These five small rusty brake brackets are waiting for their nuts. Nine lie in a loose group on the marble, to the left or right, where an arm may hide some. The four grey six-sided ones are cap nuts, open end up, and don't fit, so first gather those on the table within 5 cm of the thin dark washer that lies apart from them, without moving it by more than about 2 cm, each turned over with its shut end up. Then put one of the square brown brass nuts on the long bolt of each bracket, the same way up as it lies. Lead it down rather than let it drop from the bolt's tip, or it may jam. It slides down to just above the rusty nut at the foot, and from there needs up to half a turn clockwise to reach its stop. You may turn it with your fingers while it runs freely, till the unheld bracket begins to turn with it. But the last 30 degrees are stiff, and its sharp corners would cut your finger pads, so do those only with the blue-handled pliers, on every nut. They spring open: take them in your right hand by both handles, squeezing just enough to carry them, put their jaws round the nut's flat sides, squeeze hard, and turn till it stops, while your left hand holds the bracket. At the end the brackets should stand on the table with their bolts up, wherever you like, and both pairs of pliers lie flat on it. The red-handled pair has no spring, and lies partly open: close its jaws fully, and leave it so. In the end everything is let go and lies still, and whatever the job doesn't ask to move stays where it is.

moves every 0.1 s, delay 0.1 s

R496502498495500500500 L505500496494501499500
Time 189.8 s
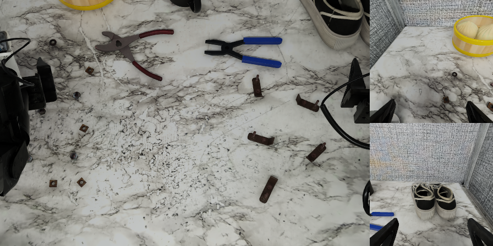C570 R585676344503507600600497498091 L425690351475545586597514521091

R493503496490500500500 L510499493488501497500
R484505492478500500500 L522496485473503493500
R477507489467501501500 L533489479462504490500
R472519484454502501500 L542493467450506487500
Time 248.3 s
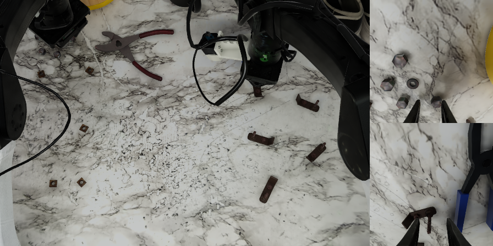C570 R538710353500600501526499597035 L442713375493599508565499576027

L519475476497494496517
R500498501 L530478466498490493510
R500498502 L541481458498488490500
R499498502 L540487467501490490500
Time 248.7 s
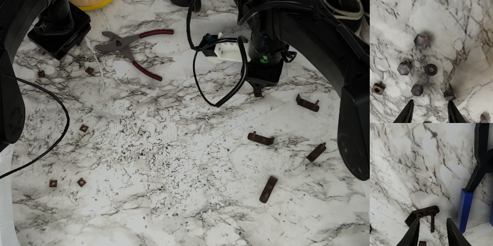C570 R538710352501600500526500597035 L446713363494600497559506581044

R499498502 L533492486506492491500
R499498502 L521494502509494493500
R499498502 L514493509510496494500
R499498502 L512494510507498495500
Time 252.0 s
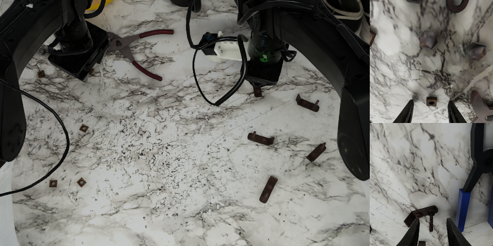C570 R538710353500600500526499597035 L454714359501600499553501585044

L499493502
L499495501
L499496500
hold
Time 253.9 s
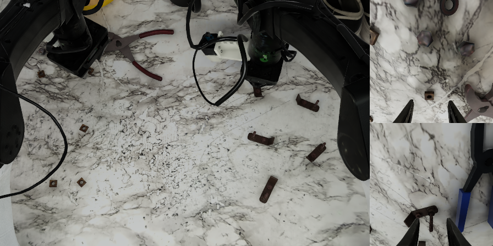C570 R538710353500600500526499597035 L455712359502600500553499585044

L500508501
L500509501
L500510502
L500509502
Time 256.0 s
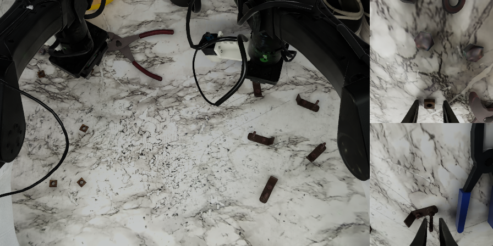C570 R538710353500600501526499597004 L454715359501600500553499585014

hold
hold
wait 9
R501495500 L500499501500500500487
R500489500 L500499501500500500487
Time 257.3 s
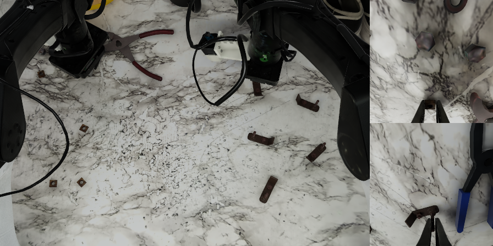C570 R538709353500600501526499597004 L454715359501600500553499585012

R499477499500502500496
R499467497500505500496
R492468492499519500496 L500495500
R486472486498533500496 L500490500
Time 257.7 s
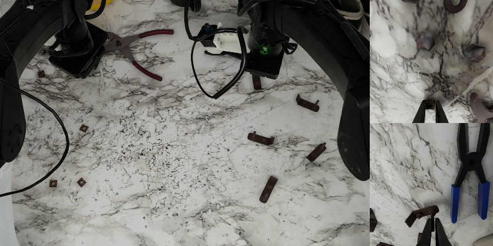C570 R537702354500600502531498595004 L455715359501600500553499585012

R476482480498551501496 L500479500
R471490478497565501496 L500469499
R468494478498575501496 L500465498500499500490
R466494481499581501496 L499465496
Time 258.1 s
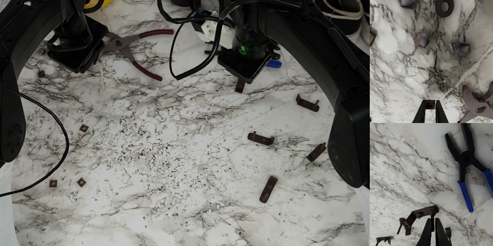C570 R527699348500600500573500568004 L455709361502600501553498585012

R466496483499584501496 L499472493499496500490
R467499483499585501496 L499476493499495500490
R473508485498575501496 L499481494500493500490
R479514488498564501496 L499482496501492500490
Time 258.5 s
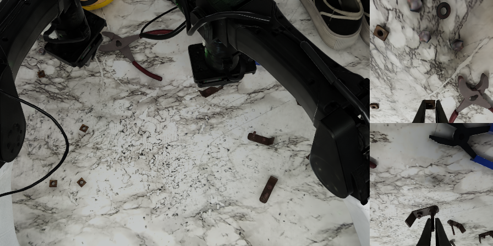C570 R516698343500600501600500500004 L455706360501600499551501586012

R487522494499545501496 L499483498501491500490
R494528499500529501496 L499483499502491500490
R498528501500516501496 L500483499502491500490
R498524503500509501496 L500485498502491500490
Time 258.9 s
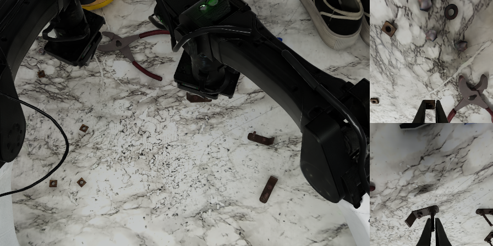C570 R513704340501600499594499465004 L455705360501600498544501590012

R497518504501505501496 L499484498502491500490
R497515504501503501496 L499484499502491500490
R499513501 L499484499502491500490
R500511501 L500483499502491500490
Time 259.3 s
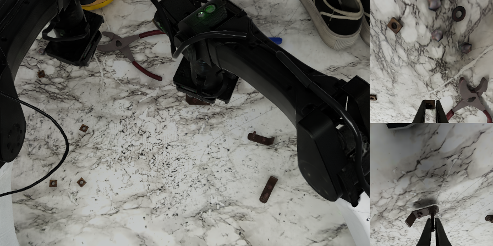C570 R512707341500600500592500462004 L455705359501600498538501593012

R501509500 L499484499502491500490
R501508500 L499484499502491500490
R501507499500501500522 L499484499502491500490
R501507499500501500522 L499484499502491500490
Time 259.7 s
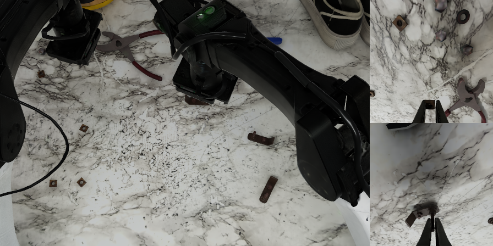C570 R512708341499600500592501461009 L455704359501600498531501595012

R501506499500500500517 L499484499502491500490
R501504499 L499484498502491500490
R500493500 L499484498502491500490
R500483500 L499484498502491500490
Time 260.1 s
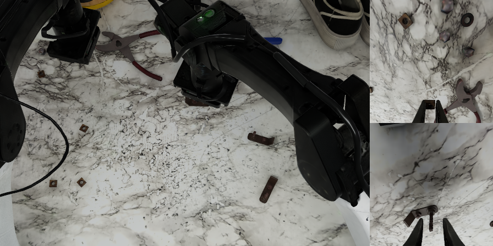C570 R512710341500600500592500461025 L455704359501600498524501597012

R512470500500496500500 L505484497502493500490
R523459500500493501500 L511483496503495500490
R549462499501484500513 L533483491503503499490
R571463500502477501513 L553483486504511499490
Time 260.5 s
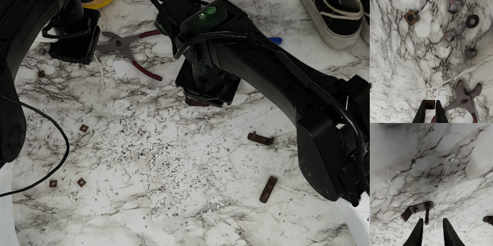C570 R516706340501600498594499466031 L457703359501600498520502598012

R587472500503471501507 L573483482505519498490
R587480504504467502500 L582482481506522498490
R581487505505464503500 L584482482506524497490
R576489505505462503500 L582484484506524496490
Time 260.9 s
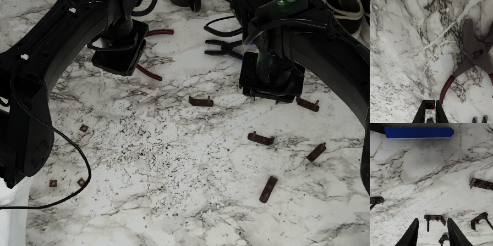C570 R546701338501600495599498487037 L483700353502600502543497590012

R558489506505467502500 L572493480503521498490
R542488506506472502500 L563504475499518500490
R521489506505480502500 L542511475497512502490
R508489503505486501500 L527511479497507502490
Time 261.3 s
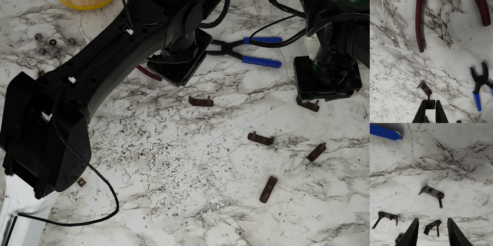C570 R563701338500600496599500510037 L507699347506600506561491579012

R503489503504491501500 L510509486498502502490
R502489502504494501500 L503508493
R502489502504496501500 L498508497
R502488502504497501500 L498507498
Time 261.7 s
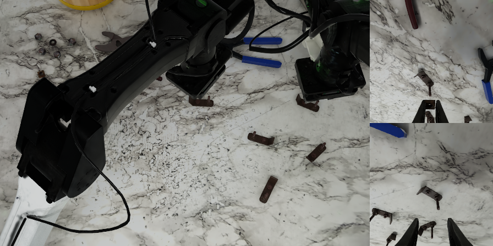C570 R563701338500600497599500517037 L510701344506600505564493577012

R502489502503498501500 L498505498
R502494501 L498505498
R502498501 L498505498
L497505498
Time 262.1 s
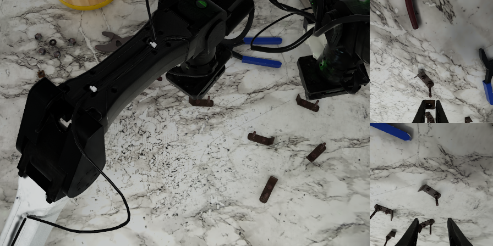C570 R563699339499600500598500519037 L510701343506600505563493577012

L498503499
L499502500
L500500500
hold
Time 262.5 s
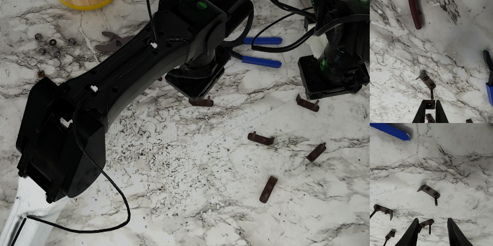C570 R564699339499600500598500519037 L510702343505600504563494578012

hold
L501501500
L504501499
L506502498
L508502498
L511501497
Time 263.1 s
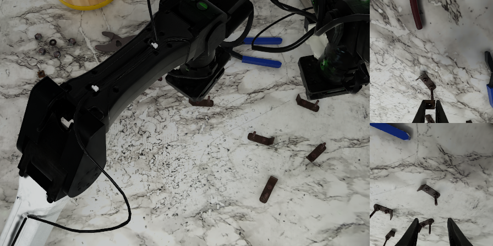C570 R564698339499600500598500519037 L510703343504600503562495578012

L513499496
L513498496
L511499497
L509501498
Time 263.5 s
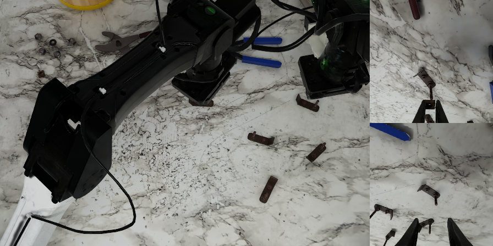C570 R564698339499600500598500519037 L513704342505600503562494578012

L506502499
L505503500
L504503501
L504503500
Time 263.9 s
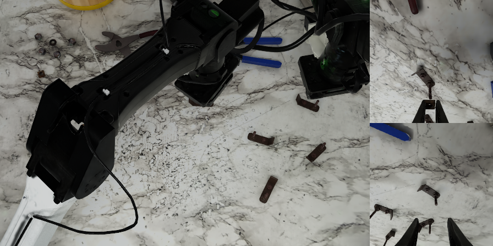C570 R564698339499600500598500519037 L514704342505600504562494578012

L503503499
L502504498
L502504498
L501504497
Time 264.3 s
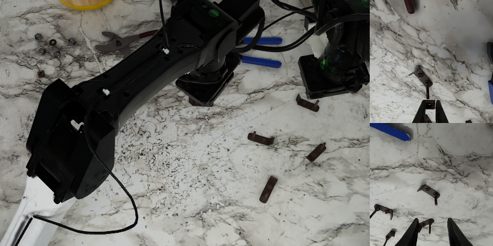C570 R564698339499600500598500519037 L514705342505600504562493578012

L501503497
L501501498
hold
hold
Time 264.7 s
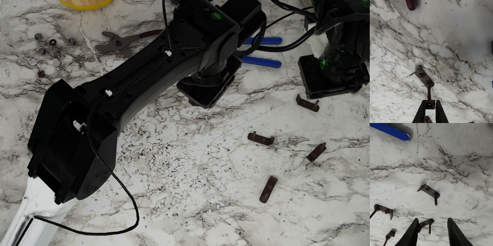C570 R564698339500600500598500519037 L514706341505600504562494578012

hold
hold
hold
hold
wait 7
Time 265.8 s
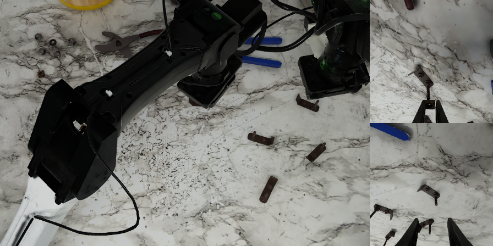C570 R564698339500600500598500519037 L514705341505600504562494578012

hold
L499498499
L499495499
L500496499
L500498499
L500502499
L499504499
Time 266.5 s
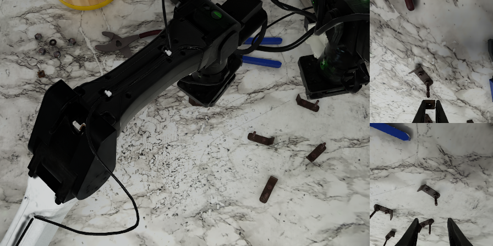C570 R564698339500600500598500519037 L514705341505600504562494578012

L499503499
L499503499
L499503499
L499504499
L499504499
L500503499
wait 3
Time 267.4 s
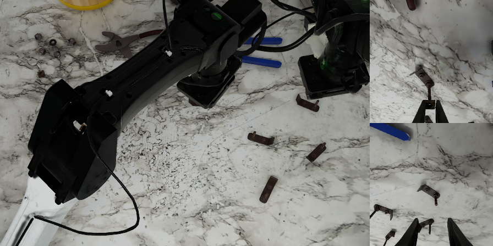C570 R564698339500600500598500519037 L514705341505600504562494578012

hold
hold
L499503499
L499506499499500500490
L499505499
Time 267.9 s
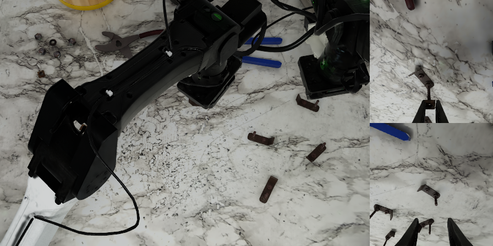C570 R564698339500600500598500519037 L514707341504600503562495578012

L500504500499501500490
L500507499498501501490
L500508499
L499511499
L499513498497500502490
L499514498497500502490
L499516498497500502490
L500500500500500500490
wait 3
L500499500
L500497500
L501494501501500499490
L501490501
L502486501502500498490
L502482502503500497490
L502480502504500497490
L502478502504500496490
L496476507503500497490
L490475512502500498490
L486474514
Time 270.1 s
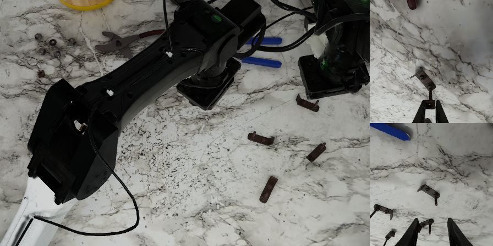C570 R564698339500600500598500519037 L514706341504600504562494578012

L484475515500501499490
L488485507
L497491500
L500501495
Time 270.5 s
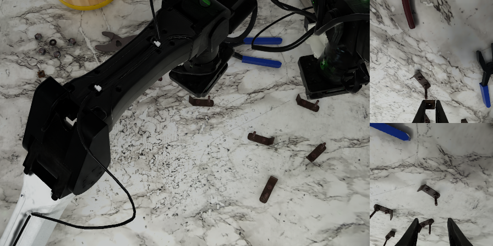C570 R564698339500600500598500519037 L511701345505600505561492579012

L500503495
L501503495
L502500497
L503498499
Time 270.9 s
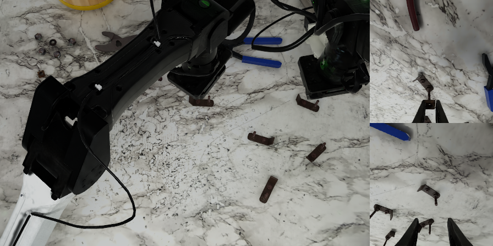C570 R564698339500600500598500519037 L510703344504600504561494579012

L502498499
L502498499
L502498499
L502498499
L502498499
L501498499
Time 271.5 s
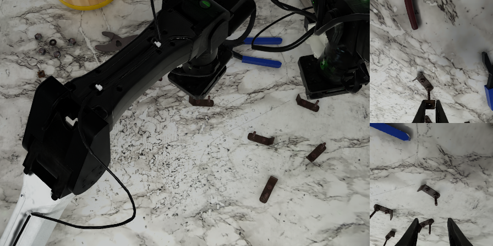C570 R564698339500600500598500519037 L511703344505600504562494578012

L501498500
L500498500
L500498500
L500498500
L500498500
L500498500
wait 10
L501498500
L502499499
L505499496
L508500495
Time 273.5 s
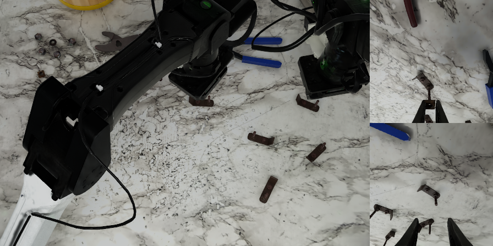C570 R564698339500600500598500519037 L511703343505600503563494578012

L507500496
L506500496
L505501497
L504501499
